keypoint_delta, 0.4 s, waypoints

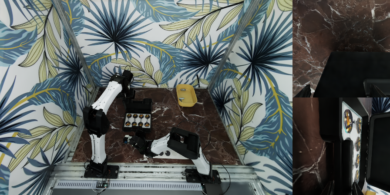R -53 837 408, -23 43 87, 1 -90 45, 25. L -133 664 587, 2 94 33, 100 0 -4, 74. Camera 870, 0 75 66, 100 -1 0

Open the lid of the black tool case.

R500500500500496502500504498 L505548578495487533504486533
